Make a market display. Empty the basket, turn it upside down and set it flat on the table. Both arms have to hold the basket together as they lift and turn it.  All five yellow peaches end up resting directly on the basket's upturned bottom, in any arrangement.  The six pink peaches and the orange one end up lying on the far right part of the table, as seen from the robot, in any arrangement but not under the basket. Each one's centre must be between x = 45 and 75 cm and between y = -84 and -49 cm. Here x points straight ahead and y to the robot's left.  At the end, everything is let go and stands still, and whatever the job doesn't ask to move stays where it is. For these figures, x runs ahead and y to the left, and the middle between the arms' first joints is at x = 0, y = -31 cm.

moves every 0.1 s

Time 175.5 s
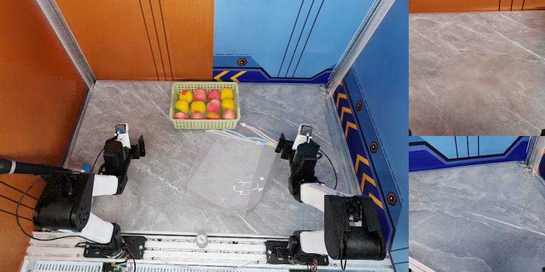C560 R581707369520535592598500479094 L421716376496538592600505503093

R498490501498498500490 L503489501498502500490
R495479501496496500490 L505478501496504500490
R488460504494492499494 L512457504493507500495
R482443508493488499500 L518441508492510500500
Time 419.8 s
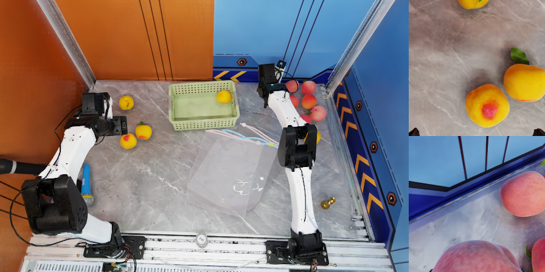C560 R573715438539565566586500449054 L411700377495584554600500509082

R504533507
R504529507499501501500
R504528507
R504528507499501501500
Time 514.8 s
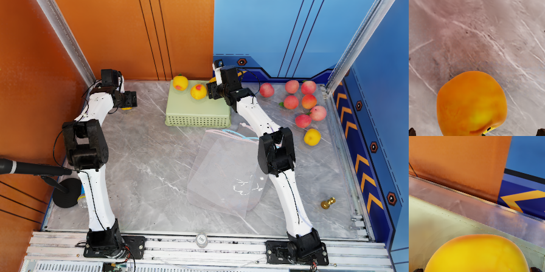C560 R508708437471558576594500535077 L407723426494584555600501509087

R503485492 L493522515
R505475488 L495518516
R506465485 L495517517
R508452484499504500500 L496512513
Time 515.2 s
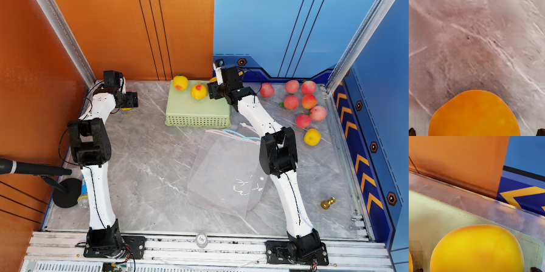C560 R509705434472560575594500535077 L406729430494584554600501510087

R510447484498507500500 L496508507
R510457487497507500500 L497504503
R520472481497508500500 L497501503
R529486474495508499500 L497501503
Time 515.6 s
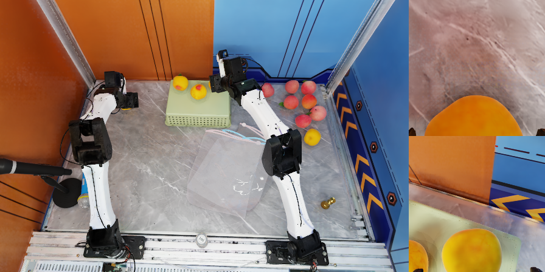C560 R513694430476562575595500530077 L406730430494584554600501510087

R539492470495509499500 L497501503
R529486482499507501500 L497501502
R533487487501508502500 L498502501
R536492487502509502500 L499503500
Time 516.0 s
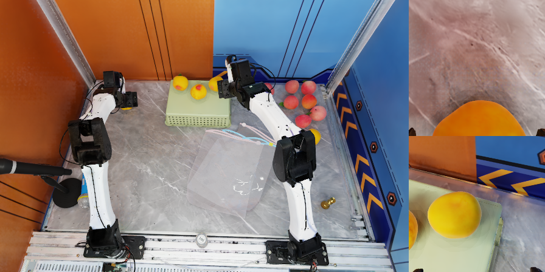C560 R521694421481566572597501525077 L405730431494583556599501510087

R541499480500509501500 L500504500
R532495486501507501500 L501504499
R532489489503507502500 L501504498
R533490487503508502500 L501502499
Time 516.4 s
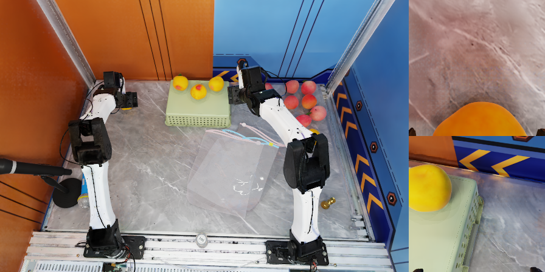C560 R532696415486568572598501519077 L405731431494583556599501510087

R539497480501509501500
R532495486501507501500
R533494486501507501500
R534496484501507501500
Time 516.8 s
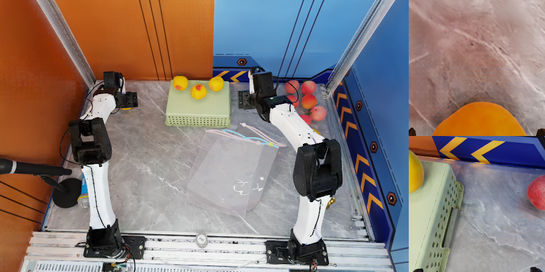C560 R542697409490570571599501512077 L405731431494583556599500510087

R539501478499508501500
R531498484500507501500
R530497485501507501500
R531499482500507501500
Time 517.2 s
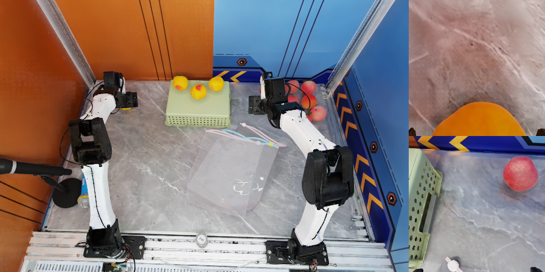C560 R551698402495571570600501506077 L405731431494583556599500510087

R538503477499508501500
R532500483500507501500
R531500483500507501500
R531501481500506501500
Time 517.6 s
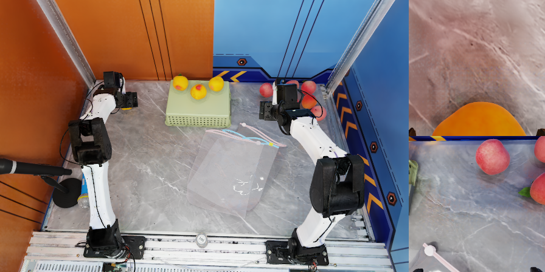C560 R562699396500573569600501499077 L405731431494583556599500510087

R536505476498507501500
R530502482499505501500
R529502482499505500500
R528505479498504500500
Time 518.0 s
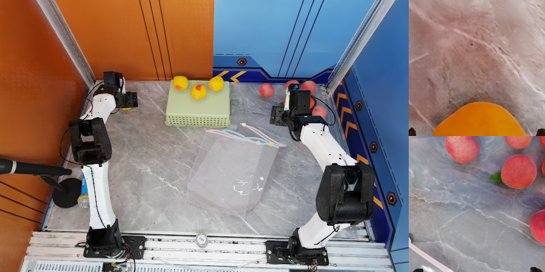C560 R573700390505574567600501491077 L405731431494583556599500510087

R534508474497505500500
R529505480498504500500
R528505480498504500500
R527508478497504500500
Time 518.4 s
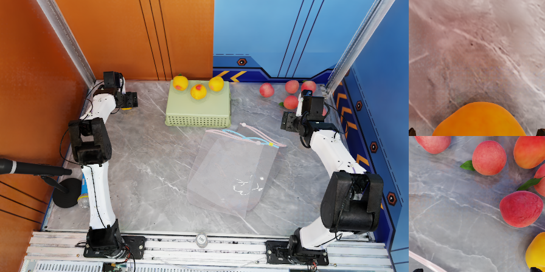C560 R583701384510575565599501484077 L405731431494583556599500510087

R532512473496504500500
R527509479497504500500
R525514481497504500500
R522518484496503501500
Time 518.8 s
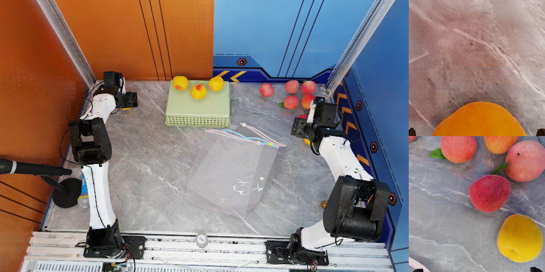C560 R592704377514577562597500478077 L405731431494583556599500510087

R522522483496503501500
R518516488498503501500
R512516493499502500500
R508515496499501500500
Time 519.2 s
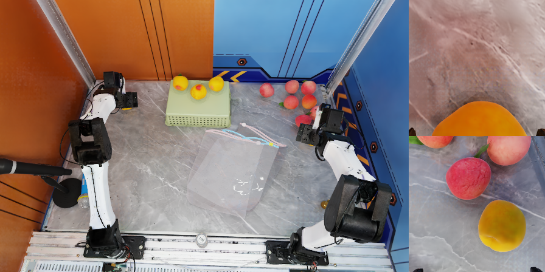C560 R598709374517579559596500473077 L405731431494583556599500510087

R508516497
R508518496498501501500
R506520497497501501500
R505521496497501501500
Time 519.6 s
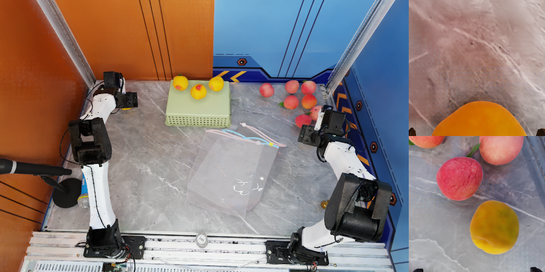C560 R600711374518578559596499472077 L405731431494583555599500510087

R505520496497501501500
R506519495497501501500
R505518496497501501500
R503516496
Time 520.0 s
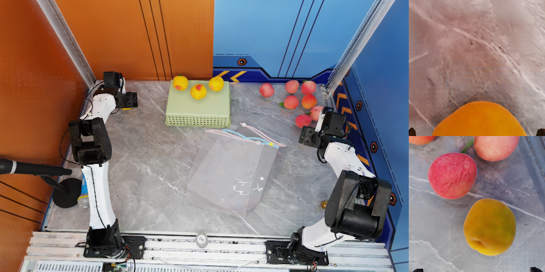C560 R602713373519579559596499471077 L405731431494583555599500510087

R501515496
R501513496
R501512496
R501513496
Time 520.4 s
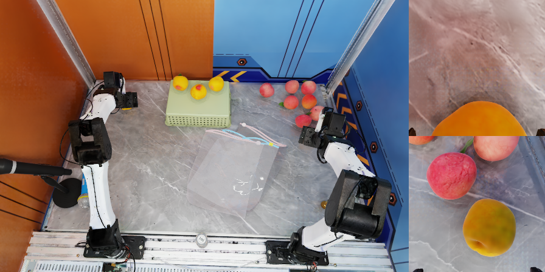C560 R602713373519579559596499470077 L405731431494583555599500510087

R501513496
R500511496
R499506497
hold
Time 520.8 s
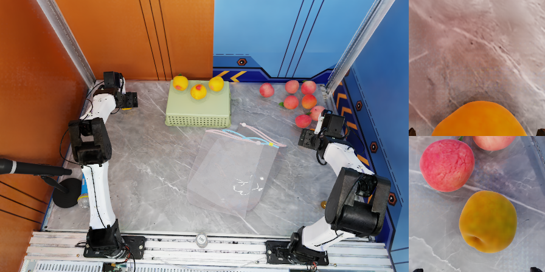C560 R602717372518580557596499470077 L405731431494583555599500510087

hold
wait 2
R505508506500501500510 L500499500500500500495
R510517512499502500510 L500500500500500500495
R513524517498502500506 L500500500500500500492
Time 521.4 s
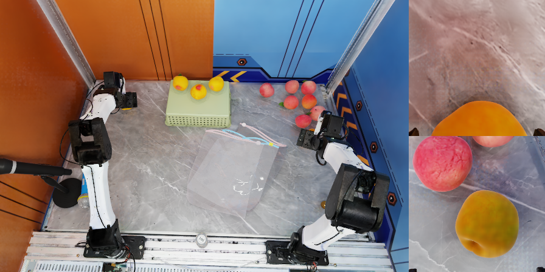C560 R603721373518582555595500470086 L405731431494583555599500510081

R513521520498502500500 L500500500500500500492
R511506521 L500499500500500500492
R509499521504501499500 L500500500500500500492
R508499519504501499500 L500499500500500500492
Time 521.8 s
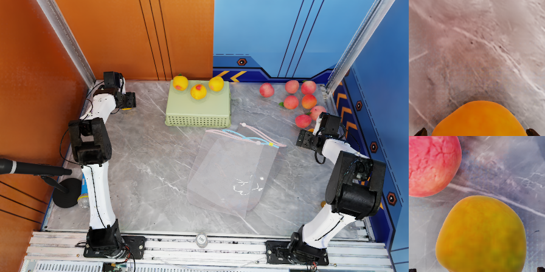C560 R606728376518583552595500469086 L405731431494583555599500510069

R507502517503501499500 L500500500500500500492
R505501513 L500499500500500500492
R505499512503501499500 L500499500500500501492
R505497513503501499500 L500499500500500501492
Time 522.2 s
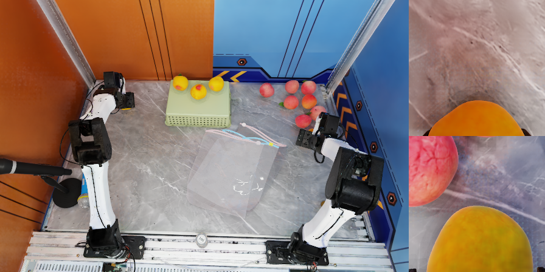C560 R606730378518583553595500469086 L405731431494583555599500510058

R505499514503501499500 L499499500500500500492
R505500513 L499499500500500500492
R505501513 L499499500500500500492
R505498512 L500499500500500500495
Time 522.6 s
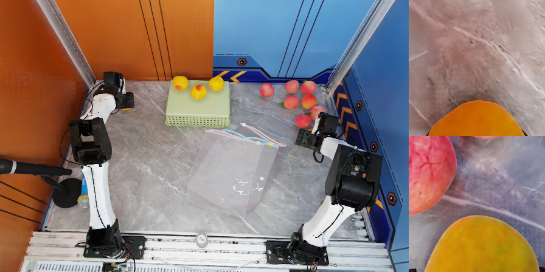C560 R607733380518583553595500469086 L405731431494583555599500510055

R504496510 L500499500500500500495
R504494508 L500499500500500500506
R504493508
R503494507
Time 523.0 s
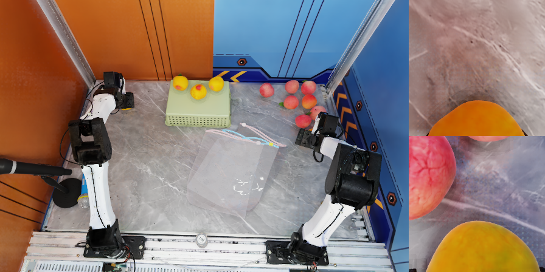C560 R607733381518583553595500469086 L405731431494583555599500510055

R503494507
R503495506
R502498503
hold
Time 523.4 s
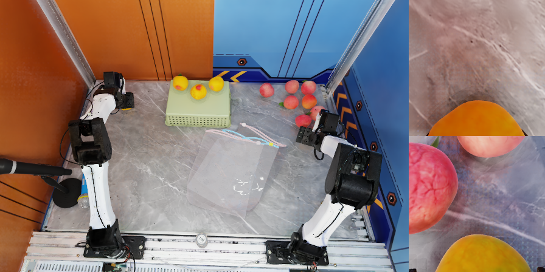C560 R608731383518582555595500468086 L405731431494583555599500510055

hold
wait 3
R500500499500500500495 L500489501
R500500499500500500495 L500479501
R500500499500500500492 L500465501501502500500
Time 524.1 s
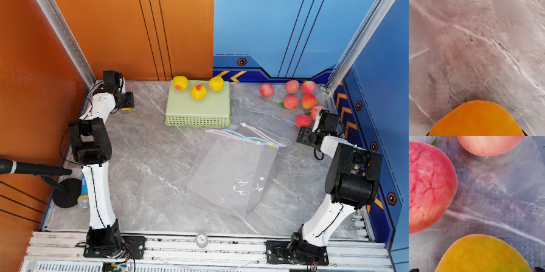C560 R608731383518582555595500468081 L405729430494584554599500510055

R500500499500500500492 L500454502502503500500
R500500499500500500492 L500458502503504500500
R500500500500500500492 L505453500503505500500
R500500499500500500492 L509450498503507500500
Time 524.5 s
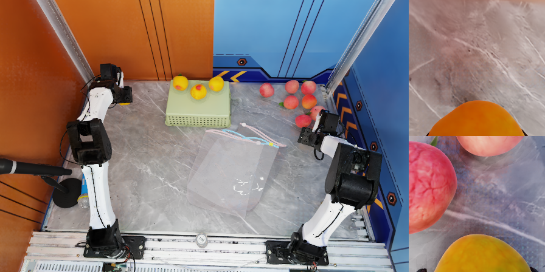C560 R608731383518582555595500468070 L406721431496585553600500507055

R499500500500500500492 L512440498504508500500
R499500500500500500492 L511445500505507501500
R500500499500500500492 L520450497504507501500
R500500500500500500492 L530455494503507500500
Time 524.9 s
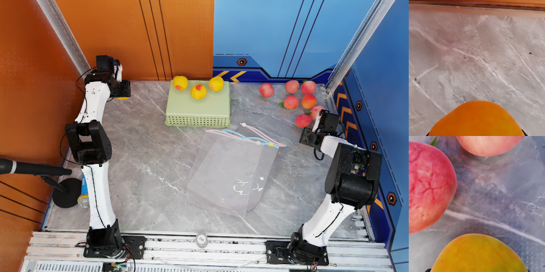C560 R608731383518582555595500468059 L408712431498584554600500503055

R499500500500499500492 L540453493504508500500
R500500500500500500492 L535454495506507500500
R500500499500500500492 L535451496507507500500
R500500499500500500492 L534452496507506500500
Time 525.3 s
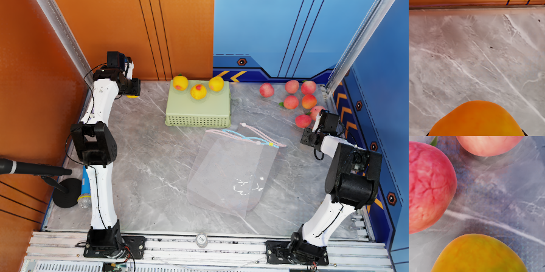C560 R608731383518582555595500468051 L421707429503585553600500495055

R500500499500500500492 L539454495506506500500
R500500500500500500495 L529459495506504500500
R500500499500500500495 L534459495507505499500
R500500500500500500506 L536460494507505499500
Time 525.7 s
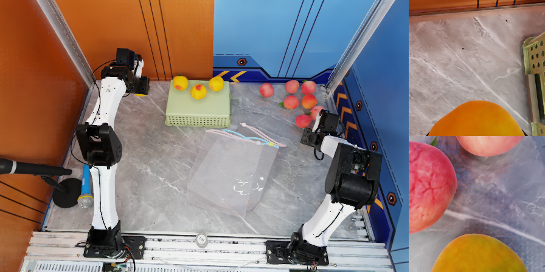C560 R608731383518582555595500468051 L431702427506585553599500488055

R500500499 L537461494507504499500
R500500499 L542464494507504499500
R500500500 L544466494507504499500
L540466495507504499500
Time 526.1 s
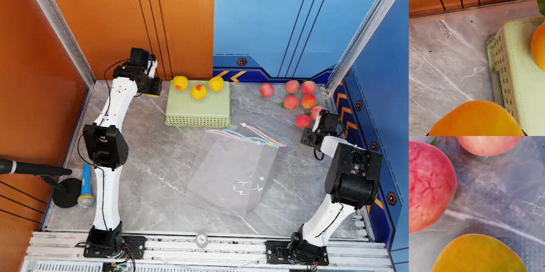C560 R608731383518582555595500468051 L444701425510585552598500481055

L539467495508503499500
L538468495508503498500
L536471496508503498500
L537480496508504498500
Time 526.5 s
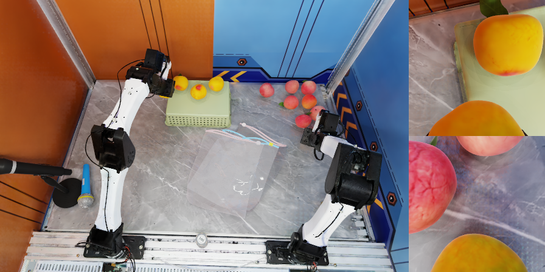C560 R608731383518582555595500468051 L459700422514584552597500474055

L536488498508504498500
L524487500508502498500
L517491504509502498500
L511491506509501498500
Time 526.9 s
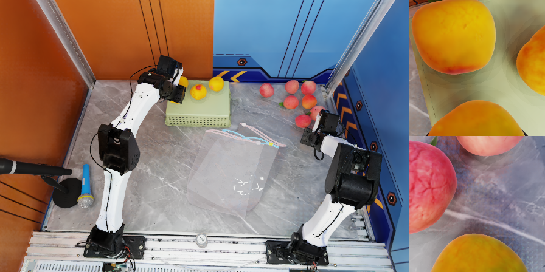C560 R608731383518582555595500468051 L468706418517585550595500468055

L509491506509501497500
L506488508509501498500
L504486508508500498500
L503480508508500498500
